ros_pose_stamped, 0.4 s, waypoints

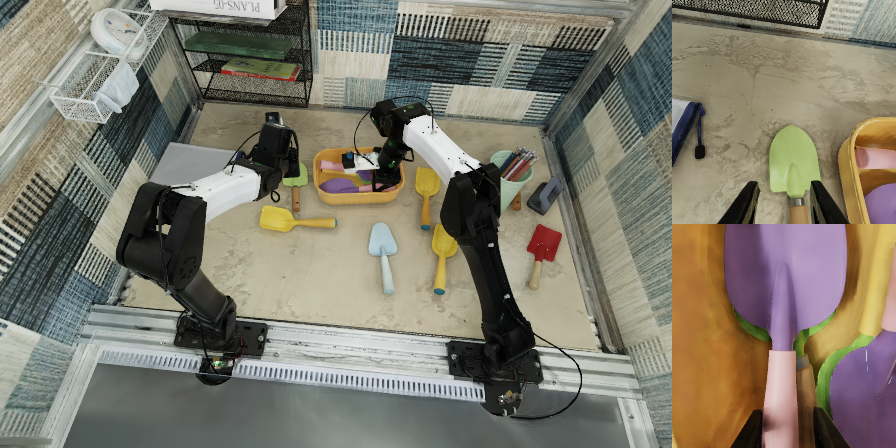R 429 -23 45, -4 22 -97, 100 10 -1, 34. L 425 224 129, 78 4 -63, 11 -99 7, 35. Camera -182 46 845, 51 3 -86, 9 -100 2
right_pose: {position: {x: 0.4292, y: -0.0235, z: 0.0453}, orientation: {x: -0.668, y: -0.736, z: -0.071, w: 0.089}}
right_gripper: {position: 0.0337}
left_pose: {position: {x: 0.4248, y: 0.2239, z: 0.1289}, orientation: {x: 0.900, y: 0.064, z: 0.432, w: 0.006}}
left_gripper: {position: 0.0354}

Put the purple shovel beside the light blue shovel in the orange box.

right_pose: {position: {x: 0.4303, y: -0.0244, z: 0.0908}, orientation: {x: -0.668, y: -0.732, z: -0.102, w: 0.085}}
right_gripper: {position: 0.0338}
left_pose: {position: {x: 0.4278, y: 0.1549, z: 0.1313}, orientation: {x: 0.873, y: 0.071, z: 0.482, w: -0.003}}
left_gripper: {position: 0.0362}
